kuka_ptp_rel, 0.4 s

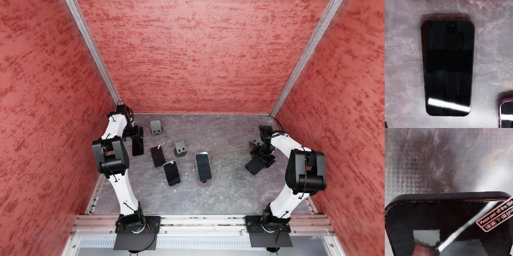R joints -4 101 69 -59 1 48, 301 -335 65, -4 -3 -100, -80 -60 5, 71. L joints 13 120 104 -63 0 0, 437 406 111, 19 4 -98, 23 -97 0, 94. Camera -118 59 877, 64 -1 -77, 0 -100 1

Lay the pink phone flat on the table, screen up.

R: PTP_REL {A1 0.42, A2 0.76, A3 -6.17, A4 6.74, A5 -0.37, A6 0.54}
R: GRIP(58.2)
L: GRIP(95.4)
